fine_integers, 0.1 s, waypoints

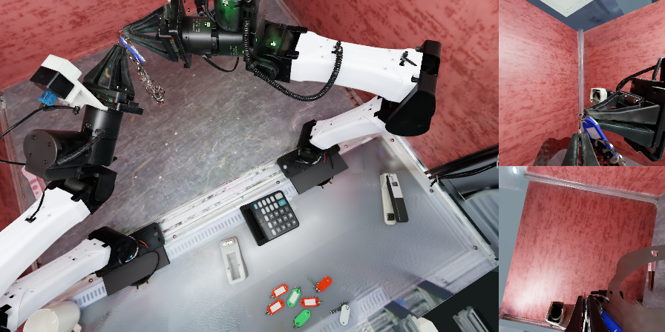R 240 -6 417, 48 88 7, 19 -2 -98, 2. L 230 33 400, 60 -68 42, -75 -66 0, 2. Camera -142 -30 714, 27 -12 -95, -47 -88 -2
23996,-572,41737,-15040,2427,-5470,190,22963,3310,39953,12728,-5754,19858,174

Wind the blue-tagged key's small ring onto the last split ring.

22394,400,43798,-14426,1804,-4382,0,21627,4639,43146,9463,-4305,21099,0
